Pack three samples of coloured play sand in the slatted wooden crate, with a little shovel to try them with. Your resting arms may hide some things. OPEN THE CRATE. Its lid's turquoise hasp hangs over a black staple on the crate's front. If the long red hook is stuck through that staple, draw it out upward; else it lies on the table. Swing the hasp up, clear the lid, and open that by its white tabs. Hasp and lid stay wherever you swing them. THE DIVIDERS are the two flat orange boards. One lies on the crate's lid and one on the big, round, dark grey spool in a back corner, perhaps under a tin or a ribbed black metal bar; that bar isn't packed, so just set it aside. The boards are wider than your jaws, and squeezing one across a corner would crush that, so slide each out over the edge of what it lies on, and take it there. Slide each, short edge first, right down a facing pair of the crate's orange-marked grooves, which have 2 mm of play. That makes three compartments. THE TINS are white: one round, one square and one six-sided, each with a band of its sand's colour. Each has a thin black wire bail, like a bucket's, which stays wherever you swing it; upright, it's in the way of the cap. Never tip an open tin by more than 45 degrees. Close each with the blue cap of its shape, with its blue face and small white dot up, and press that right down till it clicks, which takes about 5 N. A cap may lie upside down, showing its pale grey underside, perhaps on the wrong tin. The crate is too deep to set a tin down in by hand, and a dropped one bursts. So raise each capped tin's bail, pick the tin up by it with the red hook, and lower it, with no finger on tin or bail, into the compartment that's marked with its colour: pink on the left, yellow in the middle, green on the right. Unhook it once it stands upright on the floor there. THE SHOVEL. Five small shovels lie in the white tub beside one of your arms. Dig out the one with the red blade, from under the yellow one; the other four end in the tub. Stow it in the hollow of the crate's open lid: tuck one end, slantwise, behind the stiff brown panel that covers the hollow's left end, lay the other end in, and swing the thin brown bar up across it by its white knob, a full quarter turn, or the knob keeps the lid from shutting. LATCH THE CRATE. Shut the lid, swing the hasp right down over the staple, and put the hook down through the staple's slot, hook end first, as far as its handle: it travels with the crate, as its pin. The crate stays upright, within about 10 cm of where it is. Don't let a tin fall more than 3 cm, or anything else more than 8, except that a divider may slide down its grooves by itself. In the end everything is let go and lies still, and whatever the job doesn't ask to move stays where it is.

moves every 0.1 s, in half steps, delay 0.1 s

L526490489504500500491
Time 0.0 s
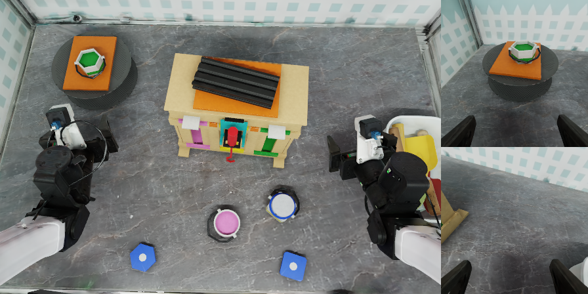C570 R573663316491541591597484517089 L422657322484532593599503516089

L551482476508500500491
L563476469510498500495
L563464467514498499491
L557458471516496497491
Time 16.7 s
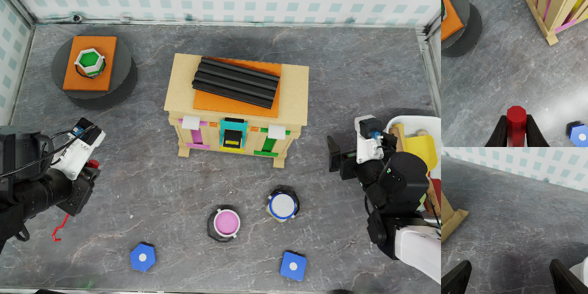C570 R573663316491541591597484517089 L434642289515588544583513446018

L456574460469522515490
L444584454465520516490
L443590444461520516490
L451592438461520516490
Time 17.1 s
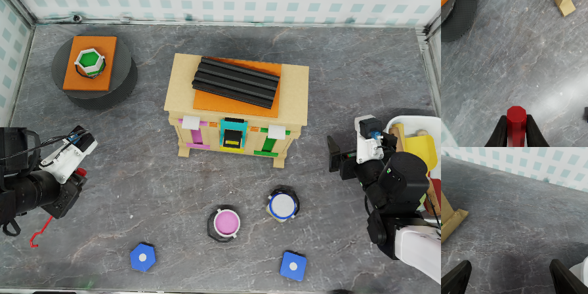C570 R573663316491541591597484517089 L425649286510594533579513440018

L455590432461520516490
L467572441469516513490
L465570439469516513490
L463572436467516514490
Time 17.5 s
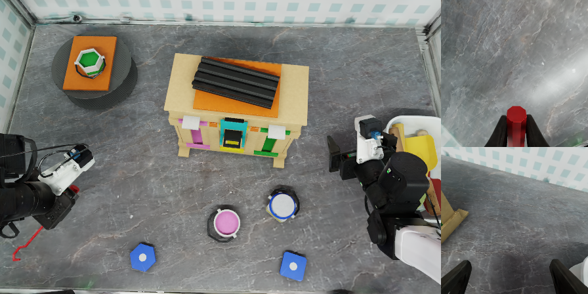C570 R573663316491541591597484517089 L419659279505598521574510434018

L457582428463514514490
L465570437466512512490
L472564445470512511490
L474558453476512509490
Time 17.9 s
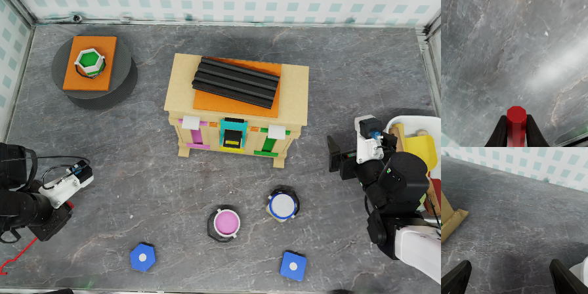C570 R573663316491541591597484517089 L414666274501600510572506431018

L476558453476510509490
L478552455476510507490
L488540464480508505490
L495538470484506503490
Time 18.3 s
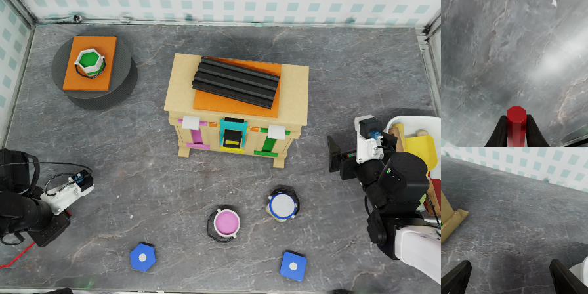C570 R573663316491541591597484517089 L411671271497600504569505428018

L499540472488504499490
L503542472488502499490
L503540472486502497490
L505538470484502497490
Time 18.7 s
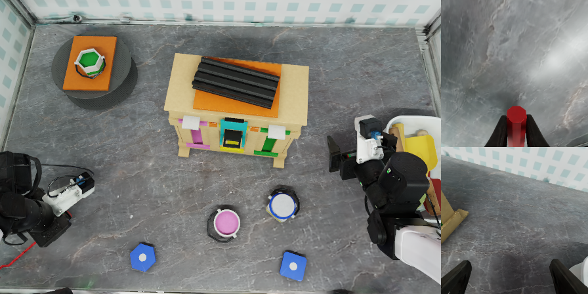C570 R573663316491541591597484517089 L410674271496600504569505428018

L505538470484502497490
L506538466484502497490
L506532466486502497490
L507526468486502497490
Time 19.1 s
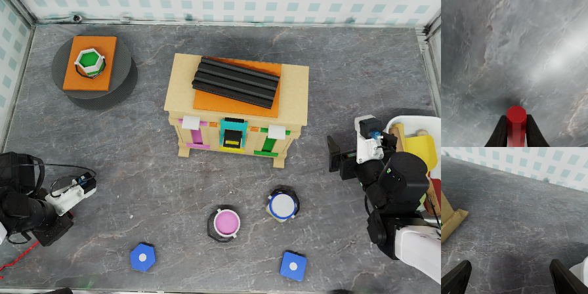C570 R573663316491541591597484517089 L410676271496600504569505428018

L505522470486502497490
L505522470486502497490
L505522470486502497490
L505522468486502497490
L505518472488502499490
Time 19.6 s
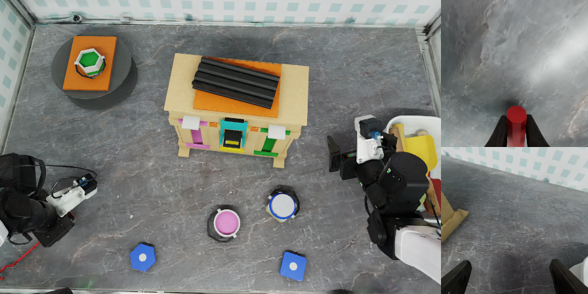C570 R573663316491541591597484517089 L410678269497600502569503428018

L505510480492502498490
L504504490
L502502492
L502502492
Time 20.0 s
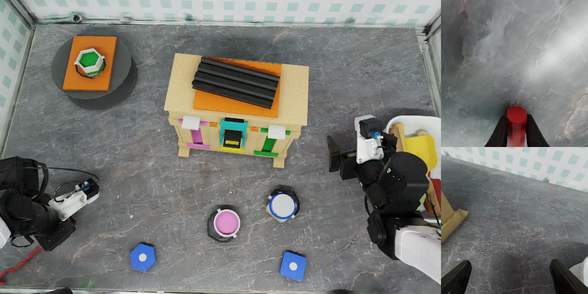C570 R573663316491541591597484517089 L411679268497600499569501427018

L502500494
L502500496
hold
hold
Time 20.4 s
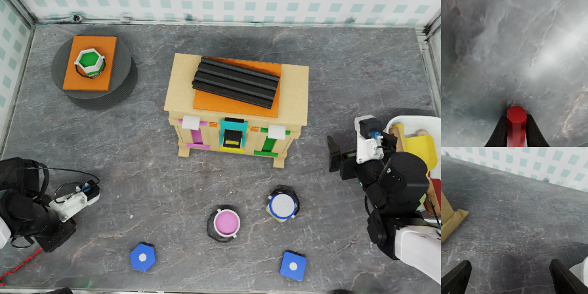C570 R573663316491541591597484517089 L411679267498600498569500427018

L500500500500500500516
L500500500500500500516
L500500500500500500514
hold
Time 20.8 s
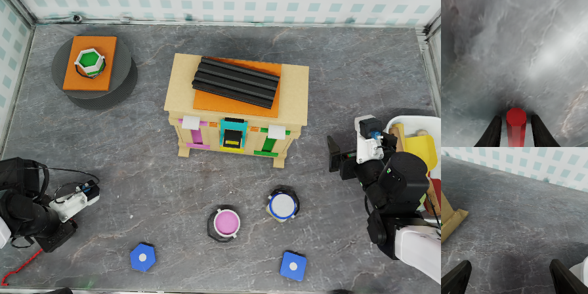C570 R573663316491541591597484517089 L411679267498600498569500427032

hold
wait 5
L504468496502498496500
L510438490504494494500
L534428506517488487505
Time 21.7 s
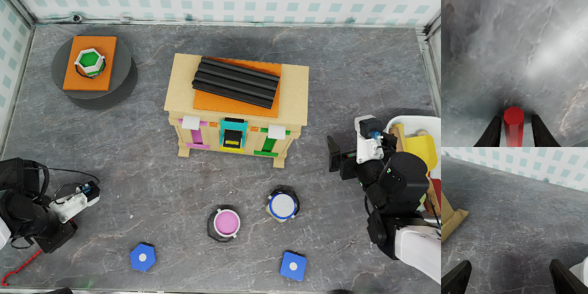C570 R573663316491541591597484517089 L411675265498600498569500428033

L559432527533482482505
L555458524527484483500
L569468523531480479505
L577474523535476476505
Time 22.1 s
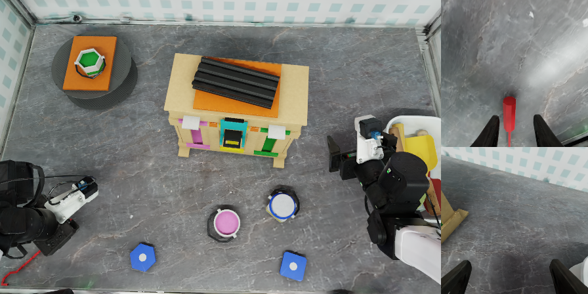C570 R573663316491541591597484517089 L417669268502599511573506432039

L563480519529480479500
L565474527535476476506
L570470537541472476506
L588462540549472474508
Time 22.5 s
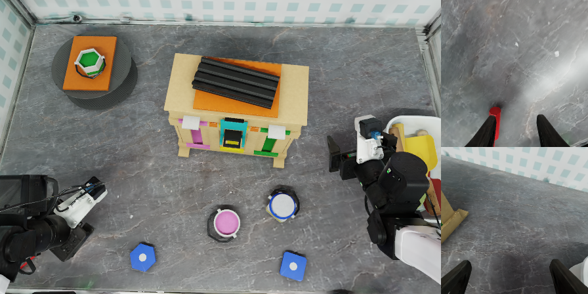C570 R573663316491541591597484517089 L428667268509596525577510437046

L588454546555466472505
L556462546541466478500
L552460550539464476500
L556454554541464476500
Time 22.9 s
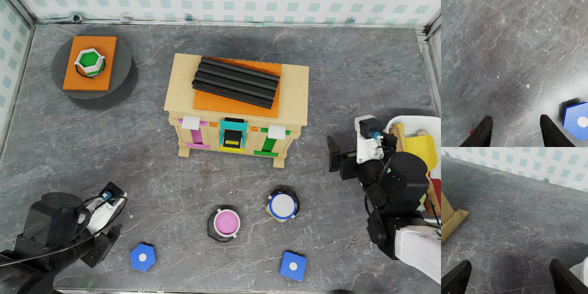C570 R573663316491541591597484517089 L440663270515588544583513445051

L558456549541472478500
L564452553543472474505
L567446559545468470505
L573444559545472468500
